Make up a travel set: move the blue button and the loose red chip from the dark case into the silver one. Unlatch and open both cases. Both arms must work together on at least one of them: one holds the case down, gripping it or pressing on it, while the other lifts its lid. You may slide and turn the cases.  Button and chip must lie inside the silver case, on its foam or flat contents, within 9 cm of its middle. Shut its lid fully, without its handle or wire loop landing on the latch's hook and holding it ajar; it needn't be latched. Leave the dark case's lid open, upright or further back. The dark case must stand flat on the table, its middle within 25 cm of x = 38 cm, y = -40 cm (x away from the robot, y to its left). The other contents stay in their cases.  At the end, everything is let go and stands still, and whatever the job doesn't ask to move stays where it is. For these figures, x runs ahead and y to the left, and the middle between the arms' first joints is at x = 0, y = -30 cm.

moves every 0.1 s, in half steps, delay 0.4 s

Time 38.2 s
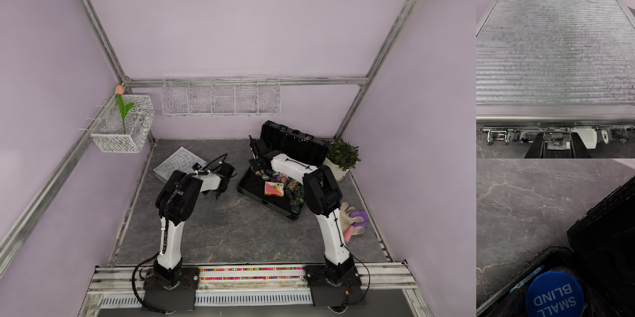C551 R526702411495581559594483531057 L448708388432554550559500580024

R503502499 L494496498
R501502498 L496496499
R501502496 L496496499
R501502496 L496496499
R501502498 L496496499
R501502498 L496496499
R501502498 L496496499500500500514
L496498499500500500513
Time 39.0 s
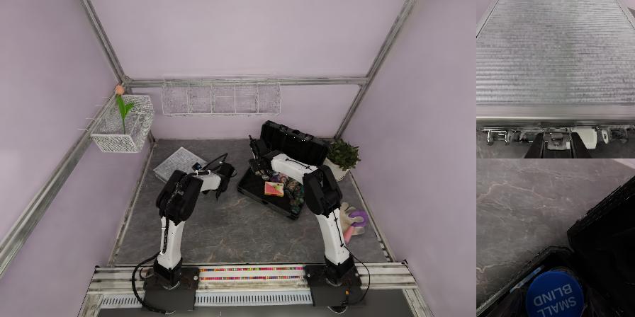C551 R526702411495581559594483531057 L448708388432554550559500581024

L498498499500500500510
R501502498 L508504496
R501502498 L510504497497504497500
R501502498 L510506497497504497500
R501502498 L511504498497504497500
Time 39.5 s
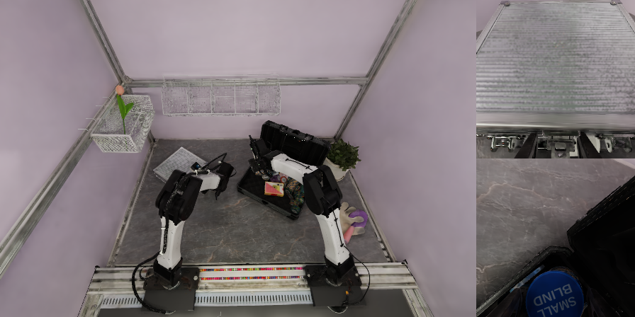C551 R526702411495581559594483531057 L446707388430552549558500582036

R501502498 L513504498497504497500
R503502499 L513504498497504497473
R503502499 L509504499497502497473
R501502498 L508506496496502499486
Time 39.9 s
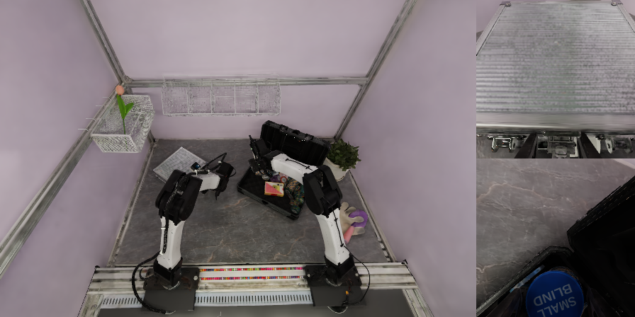C551 R526702411495581559594483531057 L446707388430552549557500582036

R501502498 L508504496496502499486
L507504498496502499486
R501502498 L507504498
L507504498
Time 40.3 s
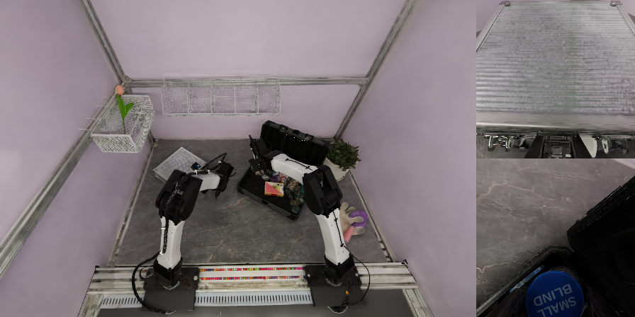C551 R526702411495581559594483531057 L446707388430552549557500582025

R501502498 L505504498
L505504498
L505504498
R501502498 L505504498
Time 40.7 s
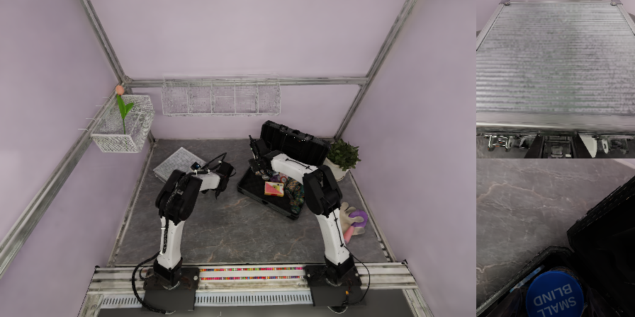C551 R526702411495581559594483531057 L446707388430552549557500582025

R501502498 L504504499
R501502498 L503504499
R501502498 L503504499
R501502498 L503504499
L503504499
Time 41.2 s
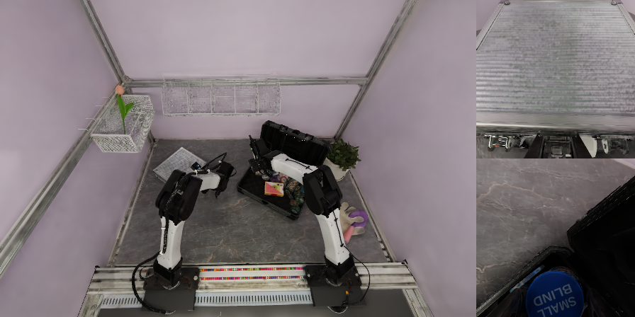C551 R526702411495581559594483531057 L446707388431553549557500582025

L503504499
R503502499 L503504499
R503502499 L503504499
R501504498
R501502498
hold
L500504500498502499514
R501502498 L500504500498502499510
R501502496 L500504500498500499507
L489498502
L484496503504494501500
L487496502504496501500
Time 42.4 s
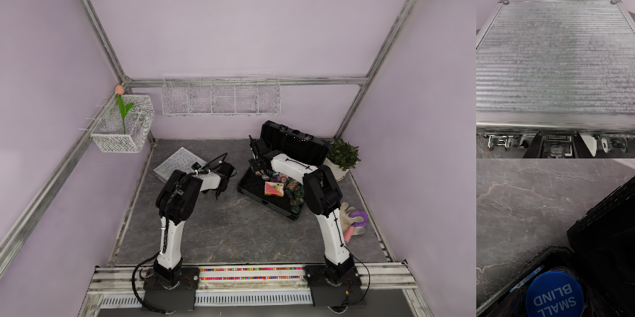C551 R526702411495581559594483531057 L448708388432554549559501581031

R501502498 L487498502504496501500
R503502499 L492498499504496501500
L498500495
R501502498 L502500494
R501502498 L502500494
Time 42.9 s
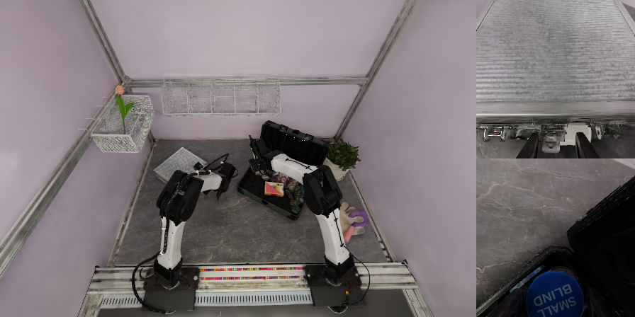C551 R526702411495581559594483531057 L449708388433555550560501580034

L500500494501498503475
L500500494501498503475
R501502498 L501500496501498503487
R501502498 L501500498504498501487
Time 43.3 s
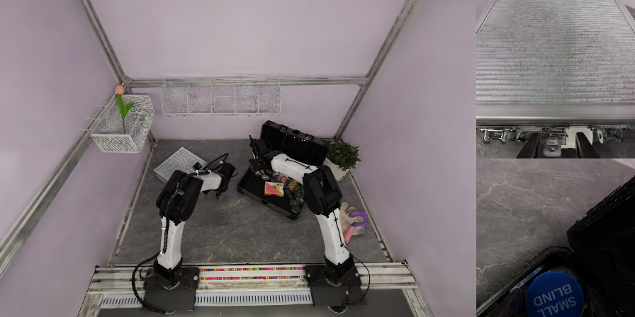C551 R526702411495581559594483531057 L448708388433555550560500580034

L499498497504498501487
hold
R501502496
R501502498499500497483 L498496499
R501502498499500497483 L498492499
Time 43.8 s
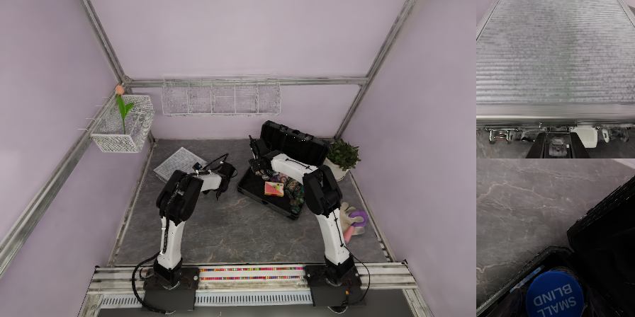C551 R526702411495581559594483531057 L448708387432555549559501581023

R503502499499500497490 L498484499
R501502498498500499493 L498478499
R501498498498500499493 L497462497501502498490
R501494498498500499493 L496448494498504495490
